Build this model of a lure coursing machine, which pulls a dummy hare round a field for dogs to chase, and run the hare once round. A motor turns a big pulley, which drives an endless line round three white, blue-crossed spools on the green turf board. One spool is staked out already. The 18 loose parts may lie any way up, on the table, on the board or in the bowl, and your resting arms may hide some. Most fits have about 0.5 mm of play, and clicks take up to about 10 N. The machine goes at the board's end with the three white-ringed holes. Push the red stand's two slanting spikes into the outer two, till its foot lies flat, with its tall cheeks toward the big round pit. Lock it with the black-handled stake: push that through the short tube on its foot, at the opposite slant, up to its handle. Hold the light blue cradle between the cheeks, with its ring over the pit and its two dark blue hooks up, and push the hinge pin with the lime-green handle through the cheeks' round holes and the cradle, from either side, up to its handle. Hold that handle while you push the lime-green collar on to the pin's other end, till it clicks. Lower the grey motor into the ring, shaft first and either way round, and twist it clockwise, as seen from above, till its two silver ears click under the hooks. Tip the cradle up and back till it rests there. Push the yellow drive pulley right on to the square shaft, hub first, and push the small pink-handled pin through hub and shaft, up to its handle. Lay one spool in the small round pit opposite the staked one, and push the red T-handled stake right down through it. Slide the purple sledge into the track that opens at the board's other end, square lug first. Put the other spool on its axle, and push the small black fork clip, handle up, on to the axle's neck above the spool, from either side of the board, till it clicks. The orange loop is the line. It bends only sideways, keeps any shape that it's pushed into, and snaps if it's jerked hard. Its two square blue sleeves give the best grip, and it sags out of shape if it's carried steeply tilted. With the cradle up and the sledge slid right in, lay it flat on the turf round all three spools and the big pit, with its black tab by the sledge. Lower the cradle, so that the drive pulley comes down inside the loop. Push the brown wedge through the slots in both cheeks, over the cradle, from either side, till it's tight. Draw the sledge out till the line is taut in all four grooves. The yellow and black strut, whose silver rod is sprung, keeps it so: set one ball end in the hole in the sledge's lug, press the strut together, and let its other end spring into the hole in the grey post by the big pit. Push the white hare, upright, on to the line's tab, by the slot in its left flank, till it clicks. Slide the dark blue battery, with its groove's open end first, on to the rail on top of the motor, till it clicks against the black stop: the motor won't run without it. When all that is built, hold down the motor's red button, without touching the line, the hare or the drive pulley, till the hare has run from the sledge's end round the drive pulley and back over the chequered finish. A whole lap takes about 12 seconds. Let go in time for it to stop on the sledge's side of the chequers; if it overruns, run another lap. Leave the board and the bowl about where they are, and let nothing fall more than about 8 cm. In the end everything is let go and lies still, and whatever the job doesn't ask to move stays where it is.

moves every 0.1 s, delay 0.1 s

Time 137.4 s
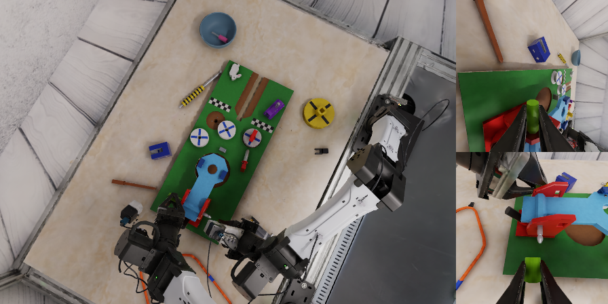C583 R496695224434568531543501591021 L465692243501567575533429563015

R496489509503504505490
R497492507503503504490
R499495506502502502490
R500497503
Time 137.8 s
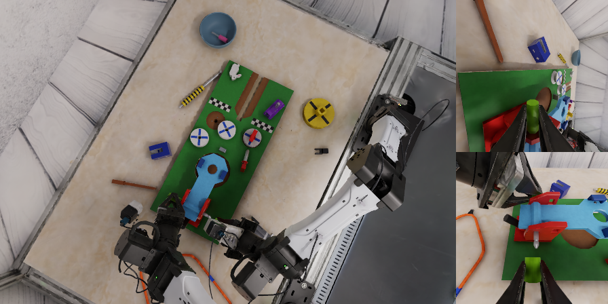C583 R495693225432564534545501589021 L465692243501567575533429563015

R500498502
hold
hold
hold
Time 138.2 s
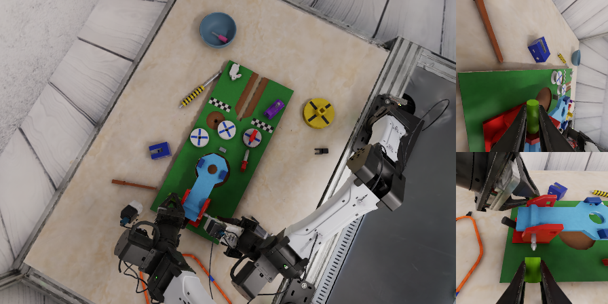C583 R495692226432564536546500589021 L465692243501567575533429563015

R500499499
R500499498
R500499498
R500499498
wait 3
R500500500499499498490
R499500502499500497490
R497500503498500497490
R495499504498501497490
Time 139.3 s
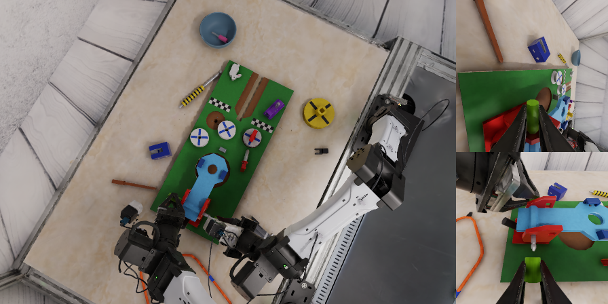C583 R495691226432564535546500589021 L465692243501567575533429563015

R497504503499500497490
R499506501499500497490
R501510500500499497490
R502510499500499497490
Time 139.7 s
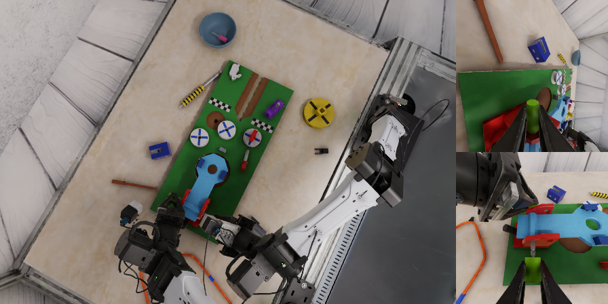C583 R493689228432565535547502588021 L465692243501567575533429563015

R501509499
R501509499
R501509499
R501507500
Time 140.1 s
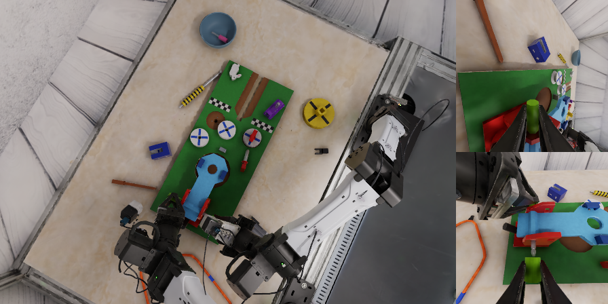C583 R493690227433566534547502588021 L465692243501567575533429563015

R501504500
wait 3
R498500502
R496500503
R495500504
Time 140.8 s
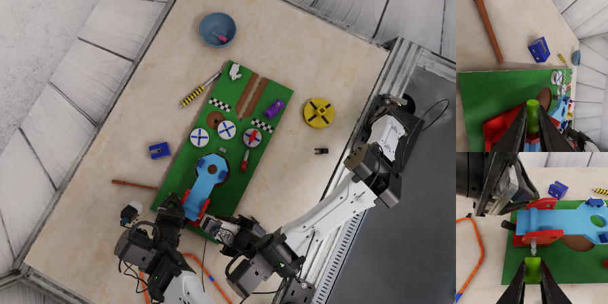C583 R493692227434567534547501588021 L465692243501567575533429563015

R494500503
R495500501
R496499500
R497497499
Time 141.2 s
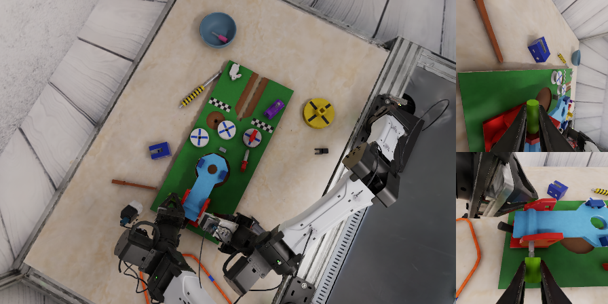C583 R493692228434567535547500588021 L465692243501567575533429563015

R497497499
R497497499
R497497499
R497497499
R497497499
R498498499
R498498499
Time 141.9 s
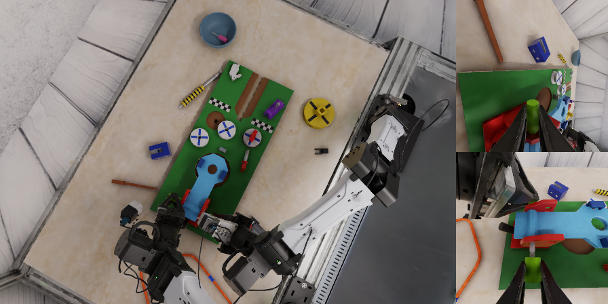C583 R492692228434567534547500588021 L465692243501567575533429563015

R499498500
R499498500
R499498500
R499498500
R499498500
R499498500
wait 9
R495497503500501502490 L504502499499500498490
R491495506500502503490 L509504498499501496490
R487493509501503504490 L512505497498501494490
R484491512501504505490 L515507496498501492490
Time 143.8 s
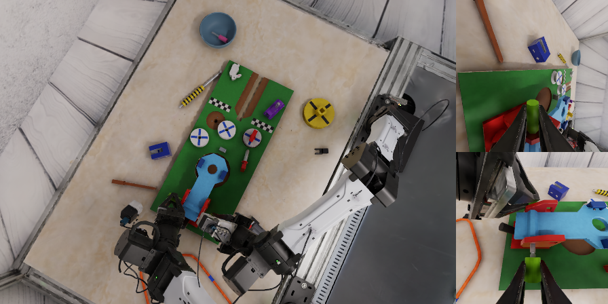C583 R491692229434567535547500588021 L465692243501567575533429563015

R483489514501504506490 L518508495497502491490
R485488514501504506490 L521510494497502489490
R486488514501504506490 L520510494497502489490
R483487516501505507490 L523511493496502488490
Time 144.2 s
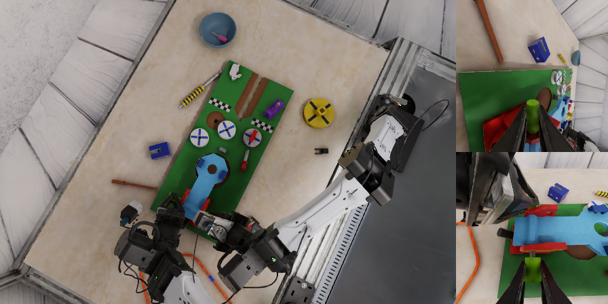C583 R489692230434567535547500588021 L465692243501567575532429563015

R481486518501506508490 L525512492496502487490
R479485520501506508490 L527513492496502486490
R479485520500506508490 L527513492496502486490
R477484522500507509490 L529514491496503485490
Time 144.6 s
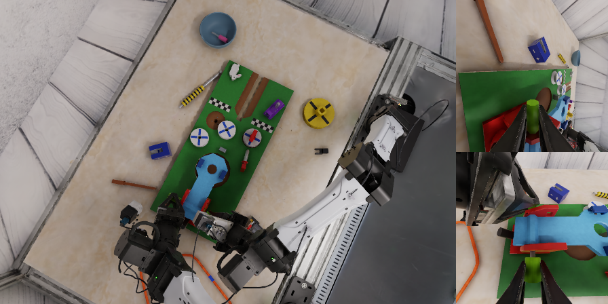C583 R489692230434567535546499589021 L465692243501567575532429563015

R475483524500508510490 L531514491495503484490
R473482526500508510490 L533515491495503483490
R474482526500508511490 L533515490495503483490
R476482525500508510490 L533515490495503483490
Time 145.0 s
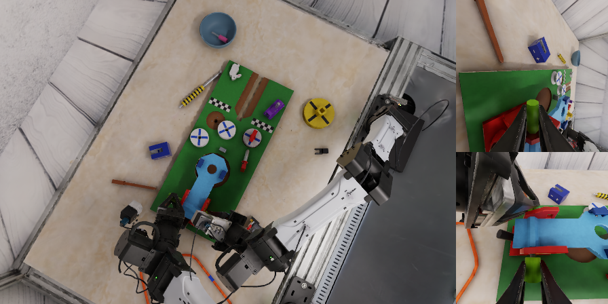C583 R489692230434567535546499589021 L465692243501566575532429563015

R476482524500508511490 L533515490495503483490
R477482524500509511490 L533515490495503483490
R477482524499509511490 L533515490495503483490
R477482524499509511490 L533515490495503483490
R477482524500509510490 L533515490495503483490
R477482524500508510490 L533515490495503483490
R477482524500508510490 L533515490495503483490
R477482524499509511490 L534515491495503483490
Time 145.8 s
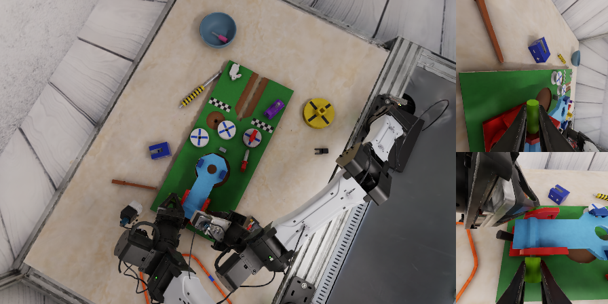C583 R488692230434567535546498589021 L465692243501566575532429563015

R477482524499509511490 L533515491495503483490
R475480527499510512490 L539517489494504481490
R475480527500510512490 L538517489494504481490
R475480527500509512490 L538516489494504481490
R475480527500509512490 L538517489494504481490
R475480527499510512490 L538517489494504481490
R475480527499510512490 L538517489494504481490
R475480527499510512490 L538517489494504481490
R475480527500509512490 L538517489494504481490
R475480527500509512490 L538516489494504481490
R475480527495510515490 L538516489495504480490
R475479527491510517490 L538516490497504480490
R474478529487510520490 L540517490498504478490
R475476529484510520490 L541517489499504476490
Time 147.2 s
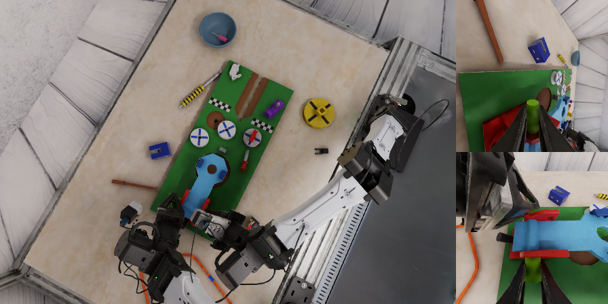C583 R487693231432565534547502588021 L465692243501566575532429562015

R474475531483511520490 L543517489499504475490
R473474533483511519490 L546518489498504474490
R472472535486512518490 L548519488497504472490
R471471538489513517490 L551520487496504471490
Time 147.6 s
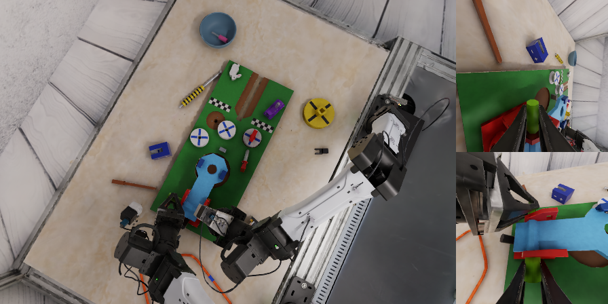C583 R487693230428563528546514588021 L465692243502564577532426560015

R471471538492514516490 L551520487495505471490
R470469540493515516490 L553521487494505470490
R468468542493515516490 L556522486494505469490
R468468542493515516490 L556522486494505469490
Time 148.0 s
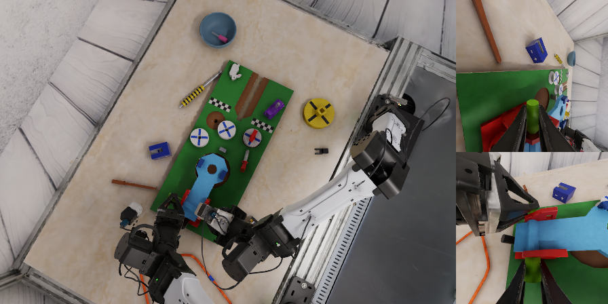C583 R487693230426563525545518587021 L465692243502563578531426559015

R469468542493515516490 L556522486494505469490
R469468542493515516490 L555522486494505469490
R469468542493515516490 L556522486494505469490
R468468542493515516490 L555522486494505469490
R469468542493515516490 L556522486494505469490
R469468542493515516490 L556522486494505469490
R469468542493515516490 L555522486494505469490
R472472536493513514490 L548519488495505473490
R476476530493511512490 L541517490495504477490
R480480524492509510490 L534515491496503481490
R483483519492507508490 L527512493497503484490
R484483519492507508490 L527512493497503484490
R487486515492506506490 L522510494498502487490
R489488512492505505490 L518508495499502489490
R490489510492504504490 L515507495499502490490
R491489510492504504490 L515507496499502490490
R492490508492503503490 L514506497499502491490
R494492506492502502490 L511504498500502493490
R496493504492501502490 L509503499500501494490
R497495502493501501490 L506502499500501496490
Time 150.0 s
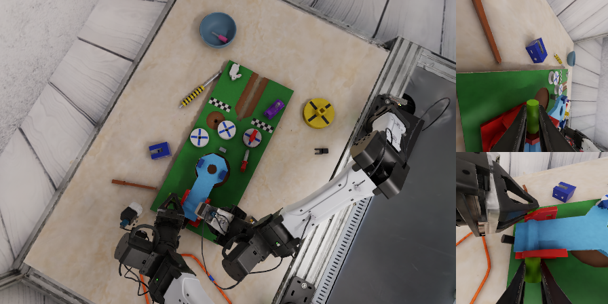C583 R487693230427563525546519587021 L465692243502562578531425559015

R498495502493500501490 L505501500500501496490
R498495502493501501490 L505502500501501496490
R498495502493501501490 L505502500501501496490
R498495502493501501490 L505501500500501496490
R498495502493501501490 L505502499500501496490
R498495502493501501490 L505502499500501496490
R498495502493500501490 L505501500501501496490
R498495502493500501490 L505502500500501496490
R498495502493500501490 L505501500501501496490
R498495502494501501490 L505502500500501496490
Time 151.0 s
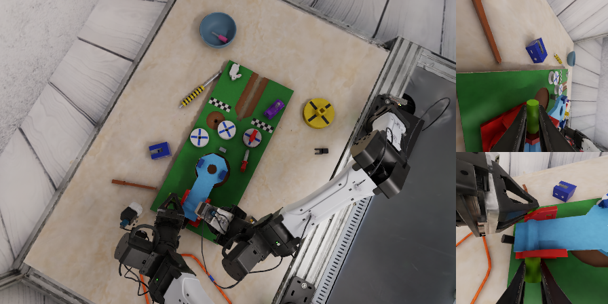C583 R487693230427564524546520587021 L465692243502562578531425559015

R498495502494501501490 L505502500500501496490
R498495502494501501514 L505501500501501496514
R498495502494501501513 L505501499501501496513
R498495502494500501511 L505501500501501496511
R503497500 L503502500
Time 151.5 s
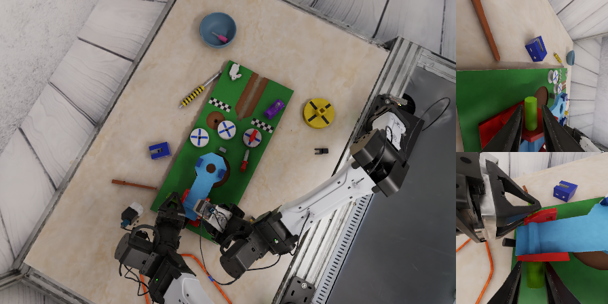C583 R486692231426564522547524585032 L466692242503562578530425558027

R503497500 L503503500
R503497500 L502503500
R503498500 L502502500
R503498500 L502502500
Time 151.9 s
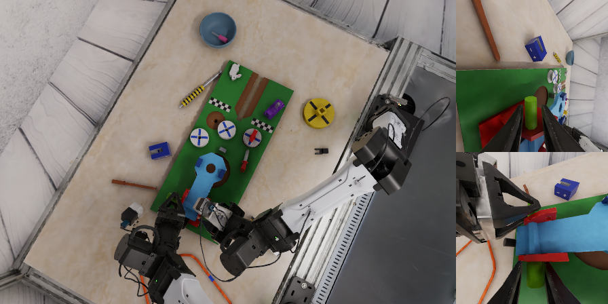C583 R486692231426564520546526585032 L466692242504562579530424558027

R503499501 L501502500
R503501501 L501502500
R502502500 L501502500
R502503500 L500502499
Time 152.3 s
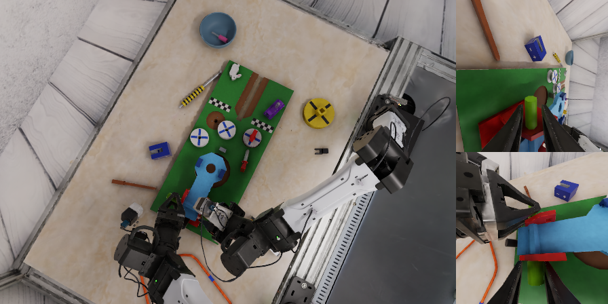C583 R486691231426564520546527585032 L466692242504561579530424557027

R502503500 L500502499
R502503500 L500502499
R501503500 L500502499
R501503501 L500502499
R501503500
R500502500
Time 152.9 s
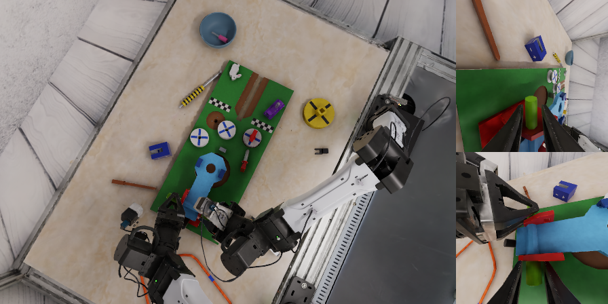C583 R486691231426564521546526585032 L466692242504561579529424557027

R500502499
R500502500
R500502499
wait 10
R511492498500501500500
R523483497500502499500
R523482496
R527473506498503501500 L502502499499501499500
R527465519496504502500 L505503498498501498500
